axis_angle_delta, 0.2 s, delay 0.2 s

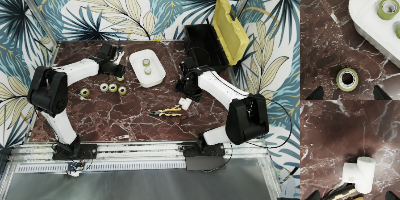R 254 -239 92, 20 -3 -98, -47 -88 -7, 79. L 427 115 92, 54 -22 -81, -43 -90 -5, 64. Camera -174 -34 842, 47 -2 -88, -3 -100 1

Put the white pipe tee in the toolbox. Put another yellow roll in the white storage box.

right position: -1.0 -0.1 -1.1; rotation: -0.40 0.86 -0.31 3.7; gripper: 8.0
left position: 0.2 0.4 -2.7; rotation: -0.14 0.89 0.44 5.2; gripper: 6.4
